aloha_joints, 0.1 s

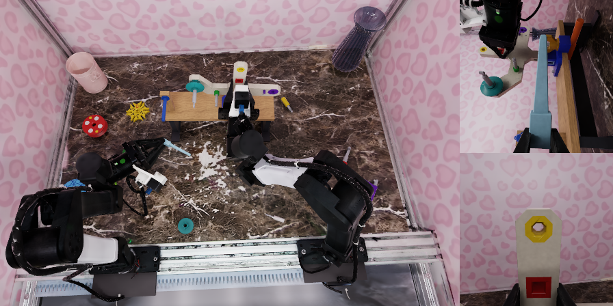R joints 47 112 56 78 49 -15, 421 -44 265, 97 -7 22, -6 -100 -5, 32. L joints 5 92 15 76 63 90, 306 178 163, 53 -85 0, -1 0 -100, 17. Camera 5 -2 879, 34 -1 -94, -4 -100 0
[0.088, 1.599, 0.269, 1.329, 1.091, 1.575, 0.19, 0.819, 1.948, 0.976, 1.368, 0.864, -0.260, 0.35]

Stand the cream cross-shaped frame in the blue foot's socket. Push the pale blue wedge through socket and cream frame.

[0.088, 1.599, 0.269, 1.329, 1.091, 1.575, 0.01, 0.816, 1.993, 0.962, 1.365, 0.848, -0.252, 0.30]
